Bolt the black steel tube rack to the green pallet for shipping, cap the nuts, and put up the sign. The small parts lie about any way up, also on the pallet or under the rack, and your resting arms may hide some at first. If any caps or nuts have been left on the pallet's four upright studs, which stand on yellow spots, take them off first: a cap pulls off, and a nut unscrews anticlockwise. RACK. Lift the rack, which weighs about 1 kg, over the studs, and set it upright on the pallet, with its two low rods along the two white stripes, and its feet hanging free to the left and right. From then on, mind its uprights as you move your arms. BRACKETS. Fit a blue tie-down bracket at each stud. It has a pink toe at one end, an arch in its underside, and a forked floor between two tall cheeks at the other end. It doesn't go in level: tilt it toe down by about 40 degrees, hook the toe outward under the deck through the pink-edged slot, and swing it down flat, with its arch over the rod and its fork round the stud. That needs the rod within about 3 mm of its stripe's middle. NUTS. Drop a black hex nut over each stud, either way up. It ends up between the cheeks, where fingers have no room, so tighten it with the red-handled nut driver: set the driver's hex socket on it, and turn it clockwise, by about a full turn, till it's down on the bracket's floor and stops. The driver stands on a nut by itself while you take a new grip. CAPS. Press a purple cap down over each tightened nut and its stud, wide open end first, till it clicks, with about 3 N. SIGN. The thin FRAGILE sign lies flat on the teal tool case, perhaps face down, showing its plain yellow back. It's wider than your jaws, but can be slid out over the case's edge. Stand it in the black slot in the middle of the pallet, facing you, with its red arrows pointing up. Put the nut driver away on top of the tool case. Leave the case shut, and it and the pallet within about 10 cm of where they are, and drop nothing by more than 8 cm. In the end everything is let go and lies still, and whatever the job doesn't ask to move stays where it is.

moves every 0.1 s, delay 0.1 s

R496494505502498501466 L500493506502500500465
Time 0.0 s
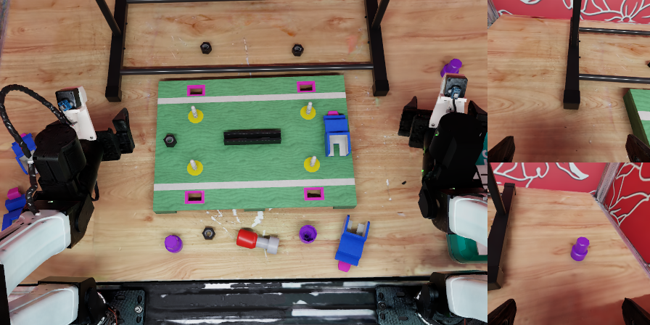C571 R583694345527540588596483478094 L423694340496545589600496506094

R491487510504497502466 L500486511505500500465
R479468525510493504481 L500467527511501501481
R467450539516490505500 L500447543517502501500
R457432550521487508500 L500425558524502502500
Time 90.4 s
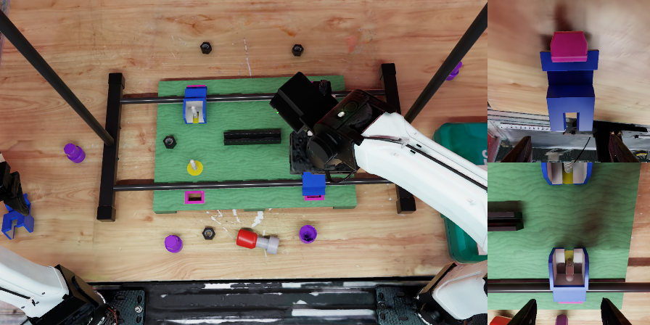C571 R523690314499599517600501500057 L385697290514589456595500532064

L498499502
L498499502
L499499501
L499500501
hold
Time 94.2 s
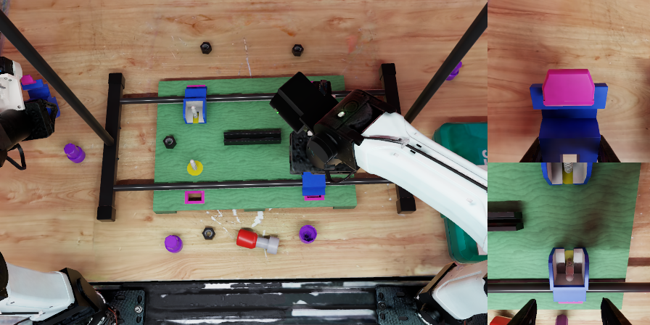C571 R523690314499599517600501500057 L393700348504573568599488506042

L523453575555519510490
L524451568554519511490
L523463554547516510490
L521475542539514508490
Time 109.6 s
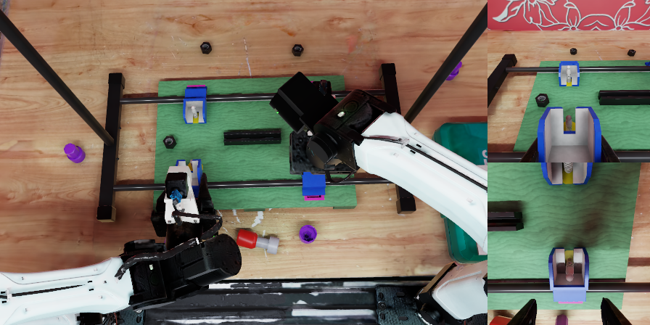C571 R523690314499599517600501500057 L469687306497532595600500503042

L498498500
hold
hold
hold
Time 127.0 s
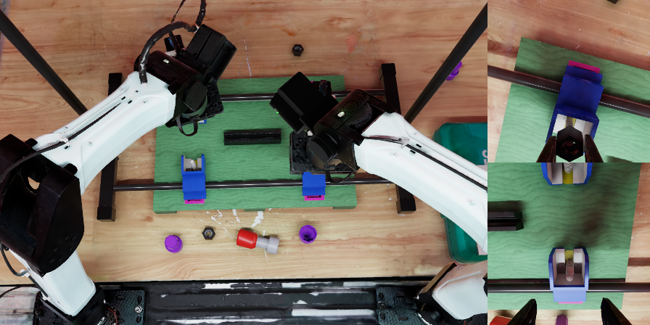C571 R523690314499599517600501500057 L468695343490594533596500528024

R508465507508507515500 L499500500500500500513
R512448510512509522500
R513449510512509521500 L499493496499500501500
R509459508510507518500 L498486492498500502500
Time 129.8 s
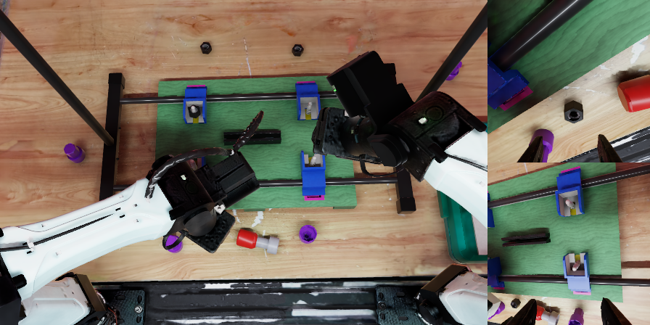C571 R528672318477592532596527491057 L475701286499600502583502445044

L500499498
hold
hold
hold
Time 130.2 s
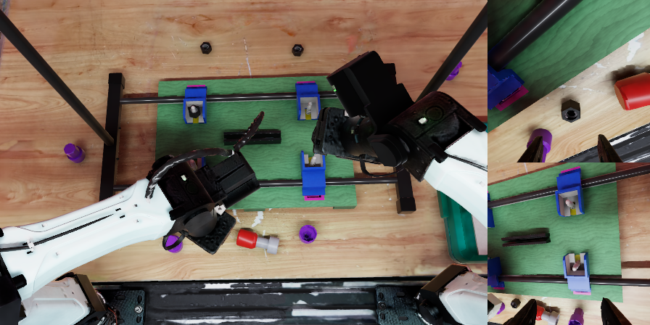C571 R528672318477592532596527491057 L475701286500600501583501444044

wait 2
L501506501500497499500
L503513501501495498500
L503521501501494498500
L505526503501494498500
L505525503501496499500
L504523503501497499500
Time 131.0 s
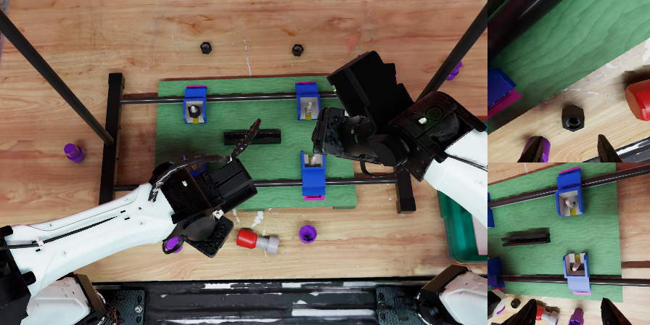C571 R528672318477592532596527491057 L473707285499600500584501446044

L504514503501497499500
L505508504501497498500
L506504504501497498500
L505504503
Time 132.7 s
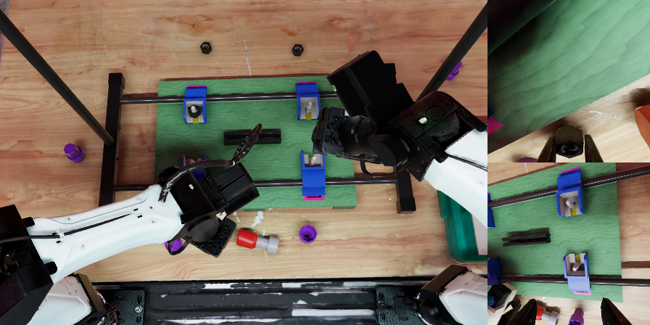C571 R528672318477592532596527491057 L474711285499600500586501448021

L488450501497498505490
L490439522499492503490
L486437539499486502490
L483442559500482501490
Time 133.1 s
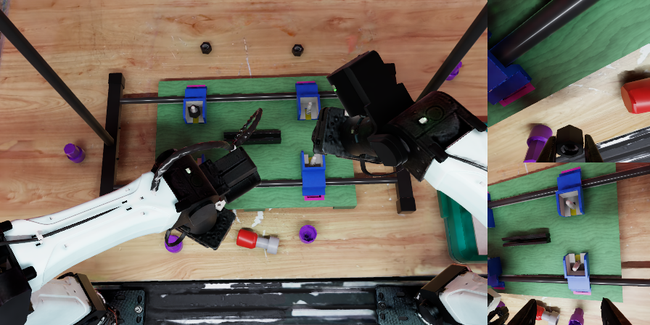C571 R528672318477592532596527491057 L474698288497600498588502453021

L482449567500482501490
L484466558500487501490
L485478547500491500490
L488496525500496500490
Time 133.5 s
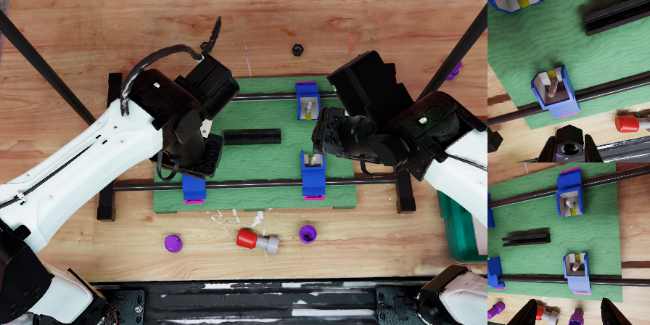C571 R528672318477592532596527491057 L471684313501600502597500476021

L491508514
L495513505
L497515503
L497514502
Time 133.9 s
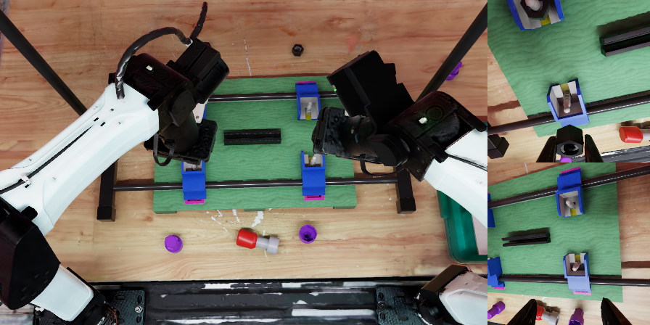C571 R528672318477592532596527491057 L469686315500600501598500478021

L498512504501501500490
L498507504
L498503505
L498501504
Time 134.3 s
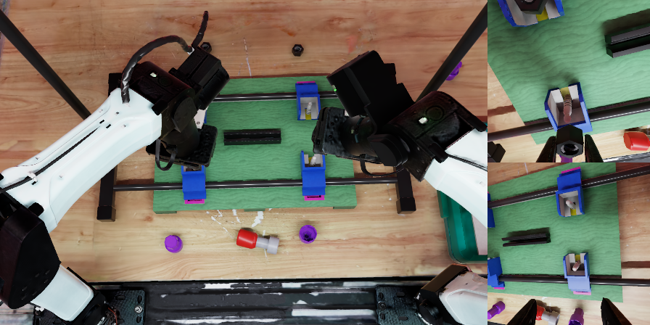C571 R528672318477592532596527491057 L469690315500600501597500478021

L498500503
L497500502
L497500502
L497500502
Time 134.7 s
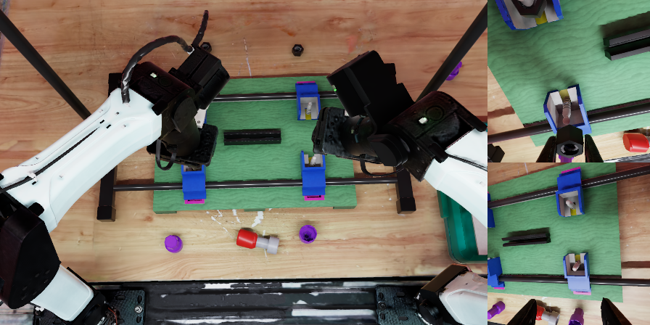C571 R528672318477592532596527491057 L469690315500600501597500478021

L498500501
hold
hold
hold
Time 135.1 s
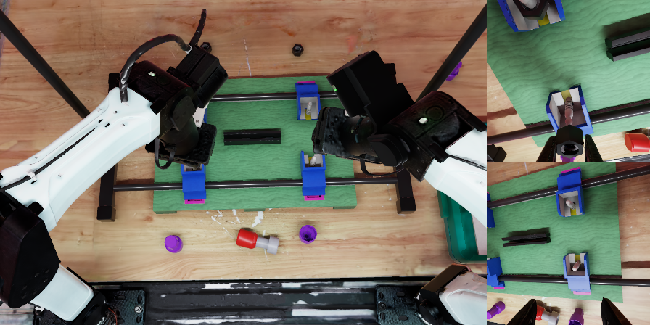C571 R528672318477592532596527491057 L468690316500600501597500477021

L499501500
L499502500
L500504499
L500506499
L500507500
L501507500
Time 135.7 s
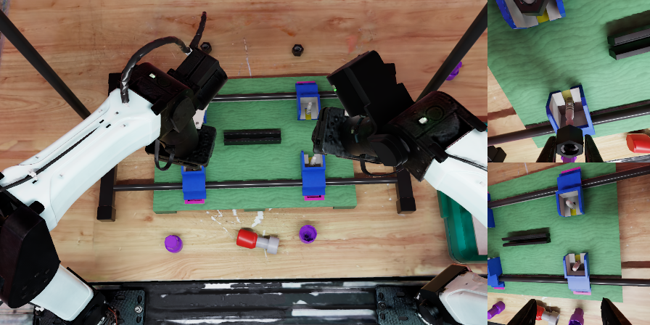C571 R528672318477592532596527491057 L468691315500600500597500477021

L501507501
L502507502
L502507502
L502507502
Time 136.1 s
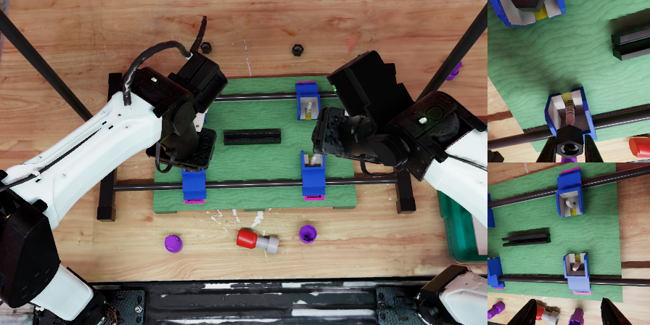C571 R528672318477592532596527491057 L468693315500600501597500477021

L501507500
L500507500
L500505500
L500503500
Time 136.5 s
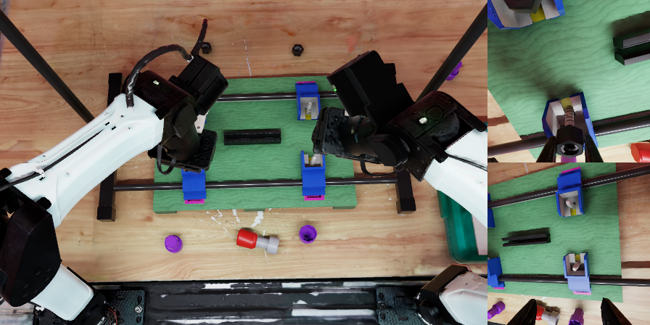C571 R528672318477592532596527491057 L468695315500600501597500477021

hold
hold
hold
R500502507499500497488 L500500500500499501517
R499504515499500495488 L500500500500499501517
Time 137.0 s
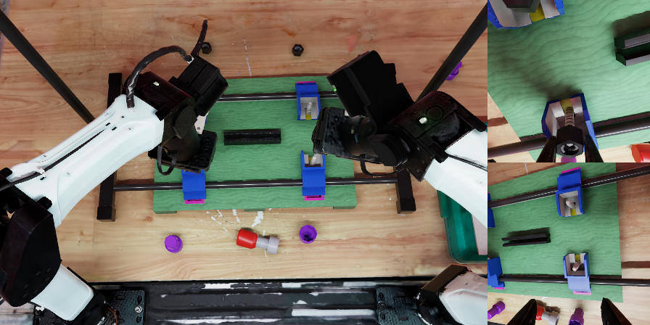C571 R527672318477592532596527491055 L468696315500600501597500477023

R496510538498498490494 L500500500500499501513
R495515555497497486500
R492519572498494484500 L498488497499500502500
R492522577499492483500 L496478494
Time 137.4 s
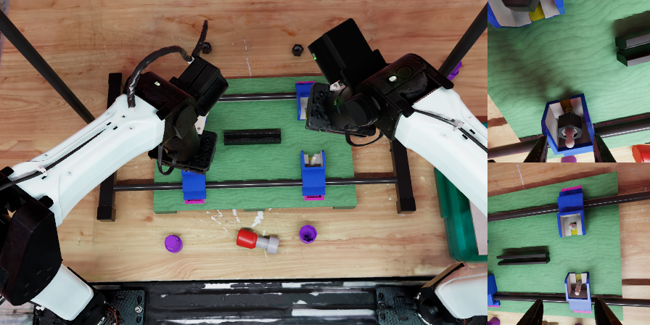C571 R524675332485595529598518492046 L468696315500600501597500477037

R493522578501491484500 L499468498
R494522579503490485500 L502462502502500499500
R496525578505491489500 L502469502
R497529577506492491500 L499481498
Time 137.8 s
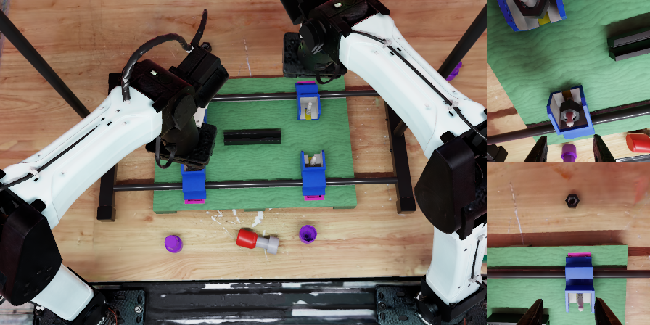C571 R518683363496595532600504500046 L469688317500600501597500477037

R500536561504494495500 L497488495
R502541548503496498500 L499489496
R503539525500497498500 L500489498
R500533515 L500489499
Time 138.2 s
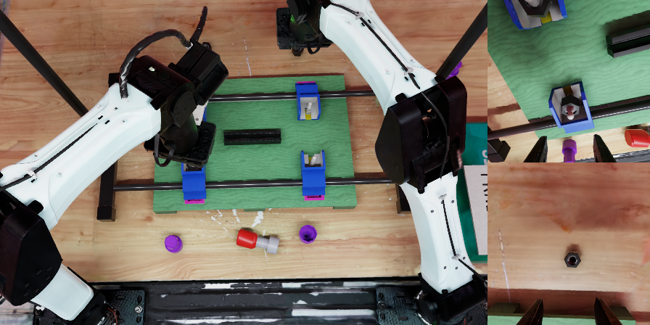C571 R519696380499594534600500504046 L468688315499600499597501477037

R496518509 L500490500
R495509505 L501491501
R497509502 L501494501
R498510500 L501498501
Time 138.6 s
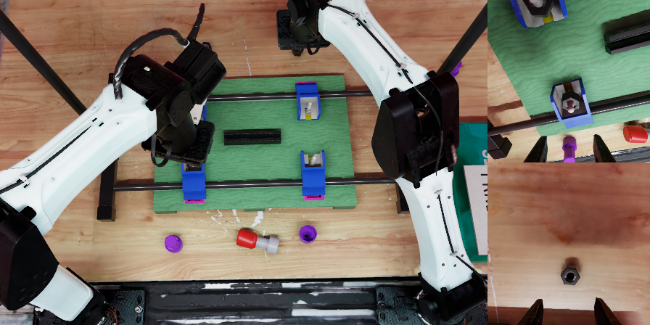C571 R518698383498593536600500505046 L468685315500600501597500477037

R498510499
R499509498
R499509498
R499507498
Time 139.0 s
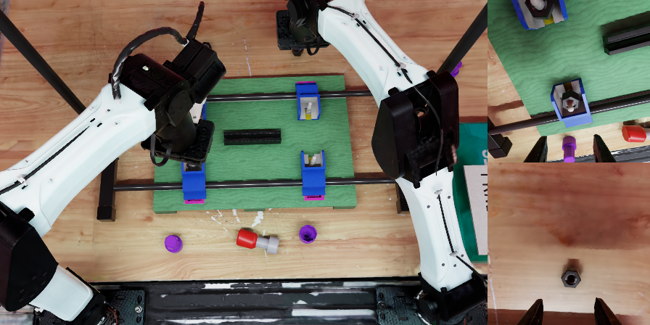C571 R519700382498594535600500505046 L468685315500600502597500477037

R498503499
R498502500
R499502500
R500502499
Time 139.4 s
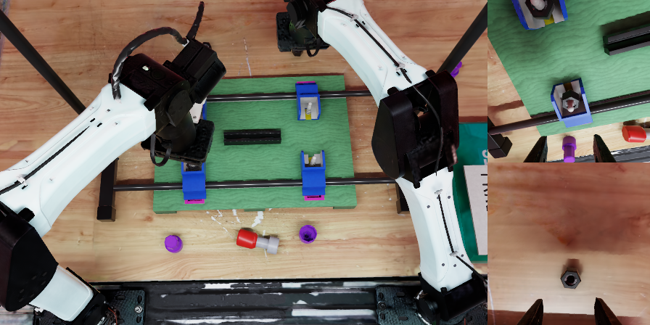C571 R518700382498593536600500505046 L468685315500600502597500477037

hold
hold
hold
R499502500500491500500
R497504501500482500500
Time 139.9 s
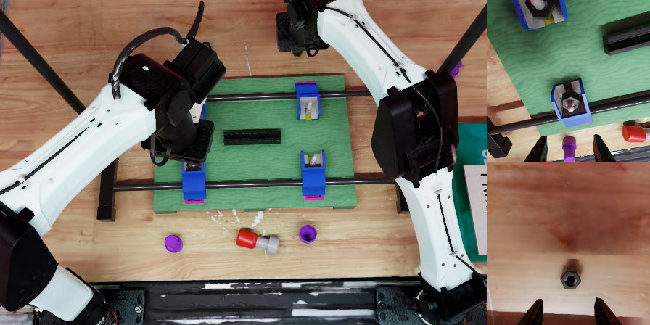C571 R518701382498594535600500507046 L468685315500600502597500477037

R497508502500470500500
R499508506502462500500
R502511508502469501500
R501513509502479502500
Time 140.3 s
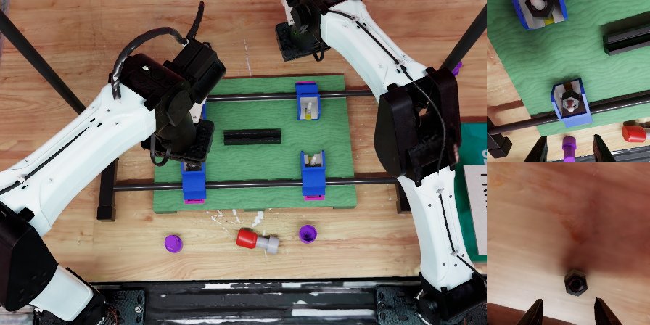C571 R519706382490595531594499534046 L468685315500600502597500477037

R497512508502488502500
R494515506501493502500
R495511503501496501500
R496505502501497501500
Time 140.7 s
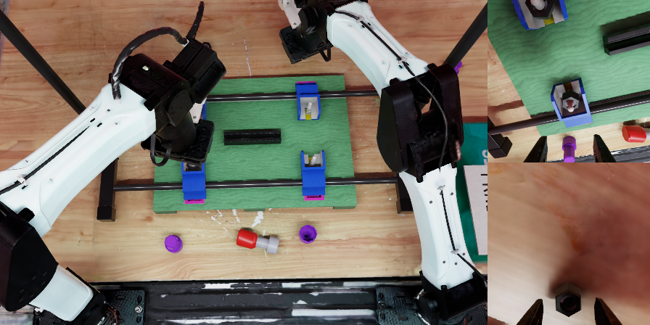C571 R519711384487594531591499542046 L468685315500600502597500477037

R497499501
R497497502
R497497501
R498497501
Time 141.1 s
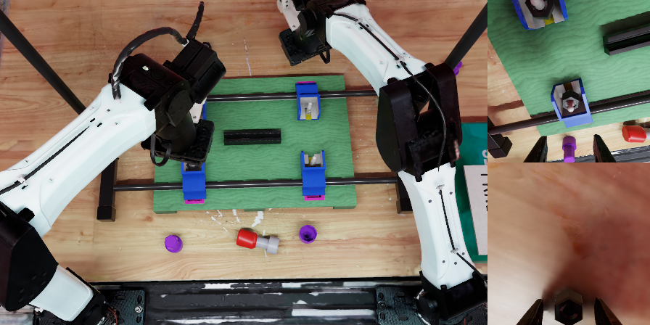C571 R519711384486594531590499543046 L468685315500600502597500477037

R498497500500499501464
R499497500500500501464
R499497500500500501481
R499497500500500501489
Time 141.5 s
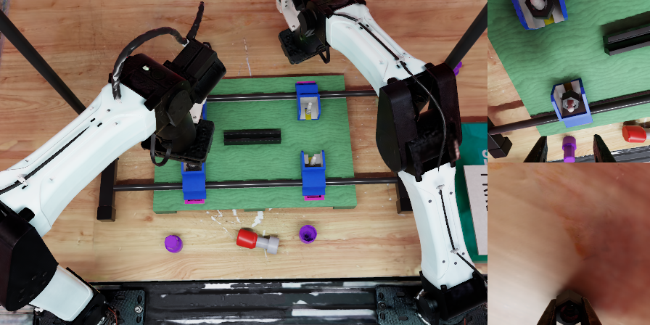C571 R519711384485594531590499544022 L468685315500600501597501477037

R499497500500500500490
R500497501500500500490
R500497501
R500497501
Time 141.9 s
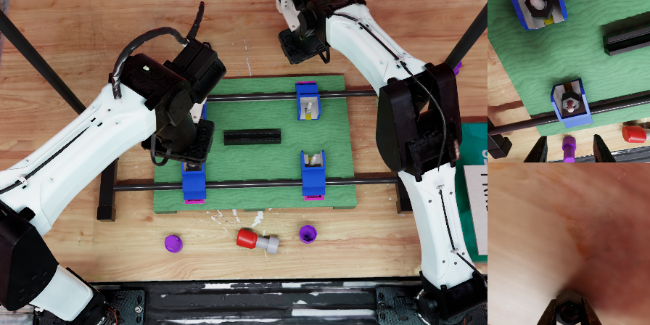C571 R518711384485594531590500544022 L468685316500600501597500477037

R501489499
R501482498499500500490
R501475497
R500469498500499499490
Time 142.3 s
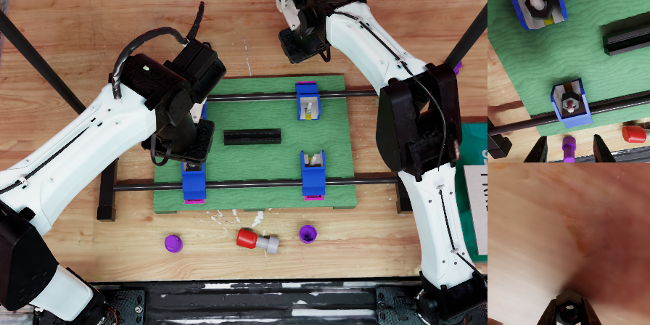C571 R518709383485594530590500544022 L468685316500600501597500477037

R500471494501497497490
R499473489500494495490
R498471476500484490490
R494462466501475487490
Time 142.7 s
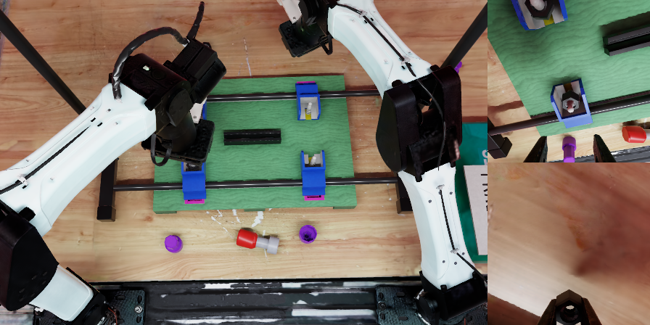C571 R519704382487595527587498548021 L468685316500600501597500477037

R494450447501461491490
R497441430500451495490
R504442422500447500490
R504446423501447505490
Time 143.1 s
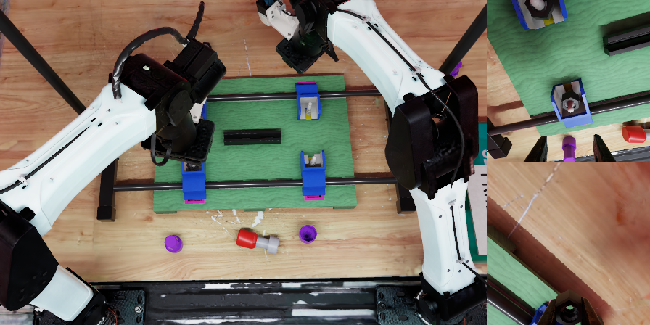C571 R518691364484597520561494579021 L468685316500600501597500477037

R507465436500457509490
R510482449499468511490
R510502469498480509490
R509514483499489507490
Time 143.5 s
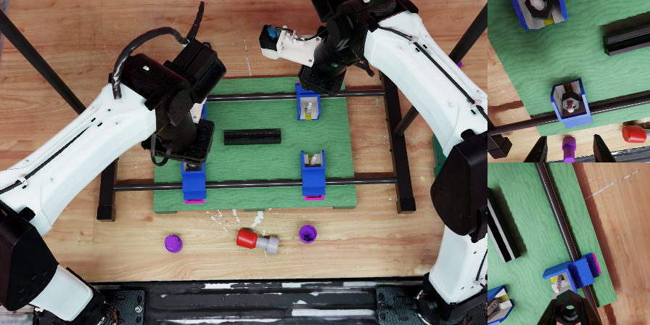C571 R521683348472595512532498595021 L468685316500600501597500477037

R502514493501494505490
R498510496502496504490
R497504499503498504490
R497502499503499503490
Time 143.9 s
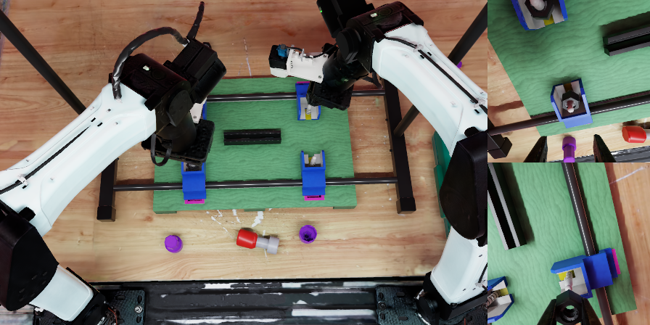C571 R523690345469595507525501597021 L468685316500600501597500477037

R498500498502499503490
R499497497501499503490
R499495497
R499495496
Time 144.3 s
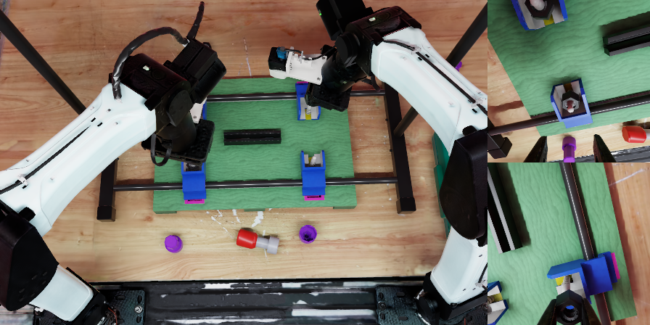C571 R523691345469595508525500597021 L468685316500600502597500477037

R500495496
R500495496
R500495497
R501495498
